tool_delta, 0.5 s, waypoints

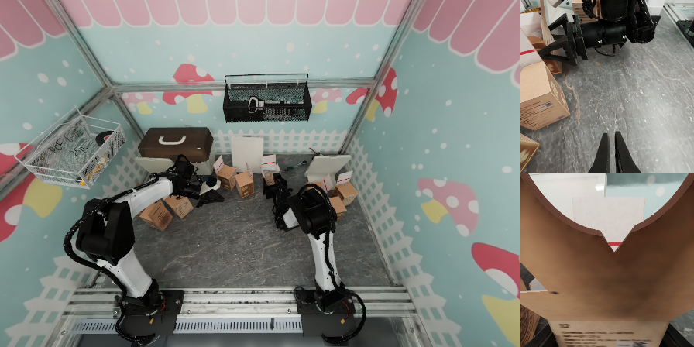R 56 719 552, -23 5 97, 97 -1 23, 73. L -169 665 404, 86 51 -1, 0 -2 -100, 3. Camera 795, 0 77 63, 100 0 0

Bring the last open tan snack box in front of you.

R523501497499501500493 L500500500500500500499
